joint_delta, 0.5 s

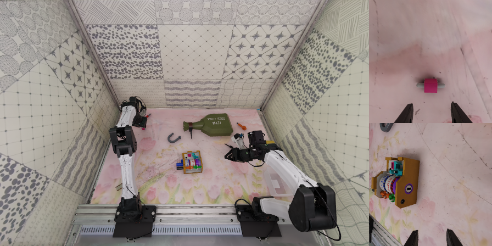R joints 5 71 47 -44 -35 6, 249 -184 126, 25 60 -76, 16 -80 -58, 31. L joints 7 142 132 -68 3 18, 524 359 52, 19 -4 -98, -20 -98 0, 42. Camera -128 62 882, 63 0 -77, 0 -100 0

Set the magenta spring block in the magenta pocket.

R500500500500500500499 L501518498524507510499
